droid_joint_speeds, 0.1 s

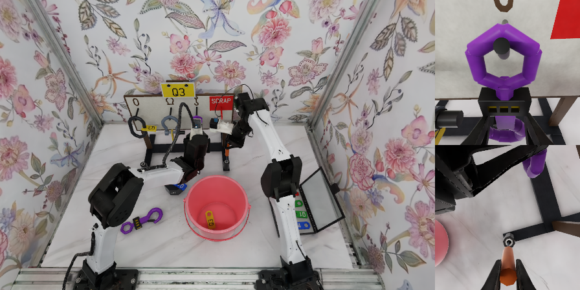R joints 16 140 148 -86 -22 -57, 462 -102 171, 8 42 -90, 97 -24 -3, 17. L joints -40 120 80 24 -41 -9, 507 23 191, 98 4 -20, 4 -100 -3, 40. Camera -130 -55 880, 64 0 -77, 0 -100 1

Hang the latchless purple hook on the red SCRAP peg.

[0.00, 0.00, 0.00, 0.00, 0.00, 0.00, 1.00, 0.00, -0.01, -0.02, 0.01, 0.03, 0.02, 0.63]
